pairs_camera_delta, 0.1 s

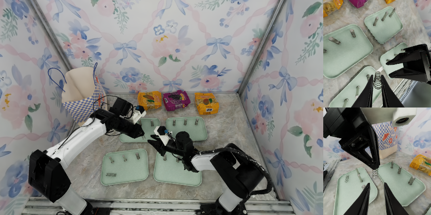R -50 158 814, -89 -22 41, 45 -64 63, 30. L -101 127 810, 53 38 76, 75 21 -63, 16. Camera 878, -3 -64 -76

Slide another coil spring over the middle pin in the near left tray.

R: position x=+29 y=+14 z=-9 rotation rx=+0.7 ry=+4.4 rz=-4.9 grip=+1 | L: position x=-39 y=+16 z=+1 rotation rx=-3.4 ry=-4.8 rz=-7.3 grip=-16
